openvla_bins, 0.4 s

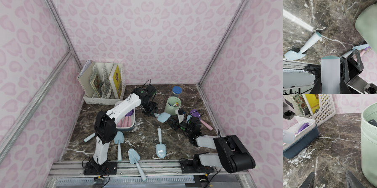R 205 178 869, -72 -35 60, 69 -31 65, 44. L 97 145 809, 51 63 59, 61 -74 27, 23. Camera 894, 1 -64 -77

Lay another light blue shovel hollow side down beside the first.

154 140 143 97 150 140 114 146 145 132 154 128 156 0
